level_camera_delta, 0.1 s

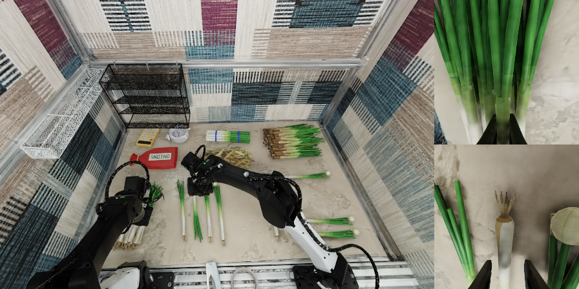R -102 779 356, -32 95 0, 94 32 14, 36. L -312 746 246, -26 95 18, 95 28 -11, 13. Camera 798, -1 78 63, 100 1 0

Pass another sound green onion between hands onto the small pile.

R495505501501500502500 L501503503501500499498
